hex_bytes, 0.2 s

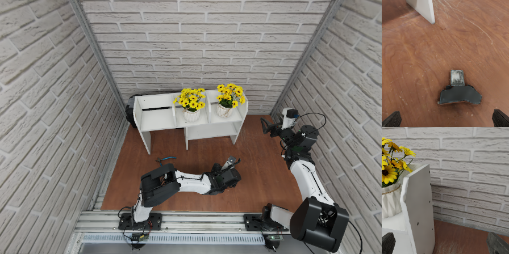R 390 546 520, -30 1 95, 95 1 30, 94. L 197 800 365, 40 60 69, 85 3 -52, 94. Camera 885, 0 76 64, 100 0 0

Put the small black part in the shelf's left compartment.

8008008008008008000017CE83180F7E07CF80D000
